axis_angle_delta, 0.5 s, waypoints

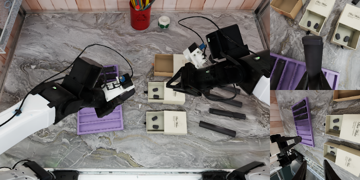R 269 -101 175, 12 66 -74, -5 -74 -67, 32. L 254 71 103, 24 -55 -80, -92 -39 -1, 20. Camera 29 8 693, 40 1 -92, 0 -100 -1

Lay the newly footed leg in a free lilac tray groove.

right position: 2.7 -8.8 -4.4; rotation: -0.35 0.20 -0.92 41.9; gripper: 3.2
left position: 1.8 2.9 -2.0; rotation: 0.80 0.38 -0.46 15.7; gripper: 0.0
